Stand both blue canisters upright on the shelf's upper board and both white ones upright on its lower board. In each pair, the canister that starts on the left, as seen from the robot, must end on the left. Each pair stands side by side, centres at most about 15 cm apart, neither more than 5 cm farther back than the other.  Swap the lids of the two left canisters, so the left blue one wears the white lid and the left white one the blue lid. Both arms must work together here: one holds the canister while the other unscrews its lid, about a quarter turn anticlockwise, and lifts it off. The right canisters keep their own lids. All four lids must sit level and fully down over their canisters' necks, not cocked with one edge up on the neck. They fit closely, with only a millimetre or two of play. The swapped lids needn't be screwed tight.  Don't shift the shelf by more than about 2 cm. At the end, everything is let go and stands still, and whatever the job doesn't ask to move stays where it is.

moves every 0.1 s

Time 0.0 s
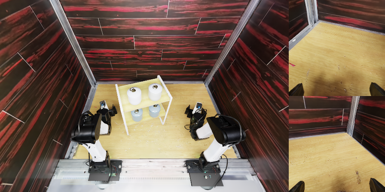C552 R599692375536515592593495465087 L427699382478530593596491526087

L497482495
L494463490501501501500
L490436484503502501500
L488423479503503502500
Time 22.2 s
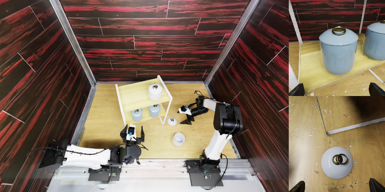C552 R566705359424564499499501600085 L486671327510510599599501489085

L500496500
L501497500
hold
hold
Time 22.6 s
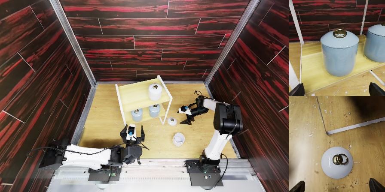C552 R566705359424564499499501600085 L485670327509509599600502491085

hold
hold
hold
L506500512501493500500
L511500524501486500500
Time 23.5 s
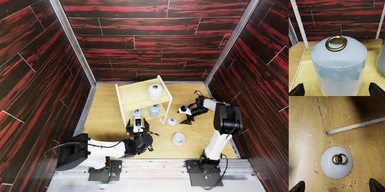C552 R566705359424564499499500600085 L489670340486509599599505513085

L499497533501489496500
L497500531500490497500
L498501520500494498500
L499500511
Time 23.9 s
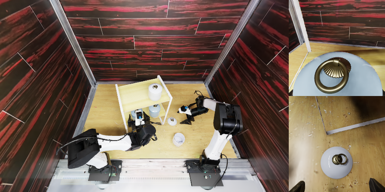C552 R566705359424564499499500600085 L488670349475508597597503525085

L500501504
L500502503
L500502503500501499472
L499502503500501499472
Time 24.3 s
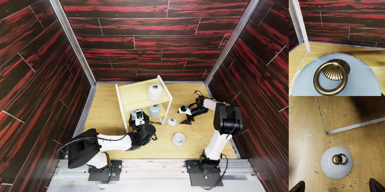C552 R566705359424564499499500600085 L488669349475508597597502524075

L499503503499501500483
L498503502499500500483
L501497491500501501483
L503492482500502501490
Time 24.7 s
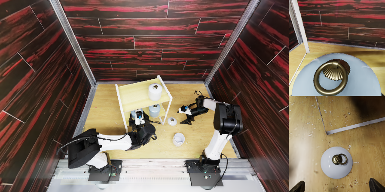C552 R566705359424564499499500600085 L488669349476509597597501524075

R493488487500504500500 L508485464499513501490
R485476473500507500500 L513479448500524501490
R477460457500511500500 L517478441501532499490
R471449452501514500500 L520482442501535500490
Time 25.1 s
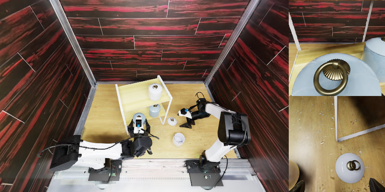C552 R562697348424565505505499600085 L493665333503509599600500497075

R473447447499516501500 L537499456501537502490
R477448446497519501500 L552514466501539502490
R477451447495520501500 L564526475501541501490
R475455445492521500500 L572526475501543498490
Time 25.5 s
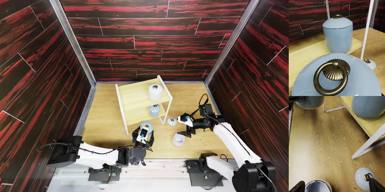C552 R552677327424562518517492598085 L507675323539514591591509459075

R471460448489522499500 L574518475500544492490
R470465455488524499500 L572509476500543488490
R476472473489525498500 L561498478500536485490
R483474492493528498500 L552489479501531484490
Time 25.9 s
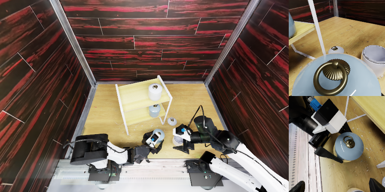C552 R540666305425565515520499598085 L524690318569522569569509428075

R493479513498527500500 L536477483502521484490
R499483522502523501500 L523469489502513484490
R501487524503518502500 L516464494503507485490
R499486520505511503500 L511466497503504486490
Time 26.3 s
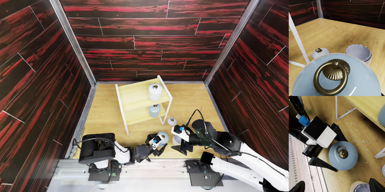C552 R540666305431568524535502594085 L529691314578521559559506420075

R497485516505507504500 L509469499503502487490
R496485514505505504500 L508470500503501488490
R495485511505504504500 L507473501502500489490
R495489508504502503500 L505478501502500492490
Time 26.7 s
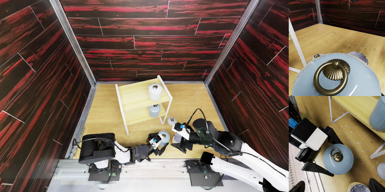C552 R540663308431566530540500592086 L531686314580514559559503419075

R496494505503501502500 L502485500501500494490
R498498502 L500492500500500497490
L500498500
hold
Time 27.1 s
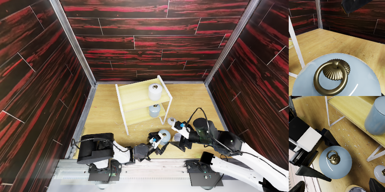C552 R539662310430564532541499591086 L532682314580510559559501419075

R500501498 L500503500
R500501498 L500503500
R500501498 L500503500
R500501498 L500502500
R500501499 L500503500
L500502500
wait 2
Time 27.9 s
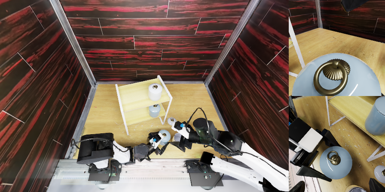C552 R539661309430564532541499591086 L532683314580511559559501419075

hold
hold
hold
R491512503
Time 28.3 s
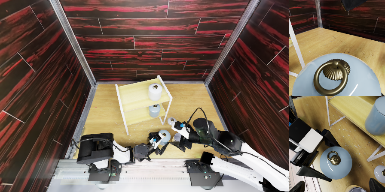C552 R539661309430564532541499591086 L532683314580511559559501419075

R481522507
R475528509
R474528512
R476519514
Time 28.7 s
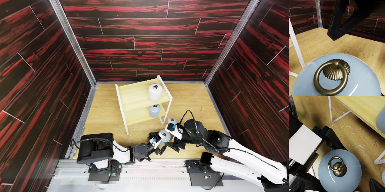C552 R533671311432567529539500592086 L532683314580511559559501419075

R477514514502502503500
R484507511502502503500
R491502507502502503500
R496500504502502502500
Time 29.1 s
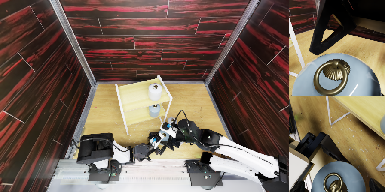C552 R528674314431567529540500592086 L532683314580511559559501419075

R499500502
R500502501
R501502501
R501502501
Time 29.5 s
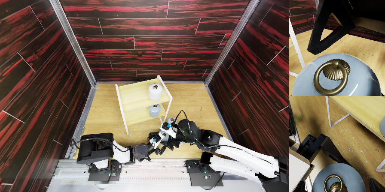C552 R528674314431566530540500592086 L532683314580511559559501419075

hold
hold
hold
hold
